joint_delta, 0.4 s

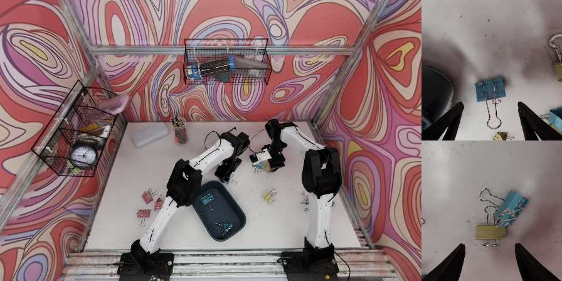R joints 10 126 102 -67 -1 -93, 414 -229 51, -1 0 -100, 98 21 -1, 71. L joints -42 141 130 -78 0 -97, 353 -17 51, 0 0 -100, 82 -57 0, 77. Camera -124 63 884, 64 0 -77, -1 -100 0

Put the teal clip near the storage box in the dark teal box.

R500503491512502500501 L500493476523503500499
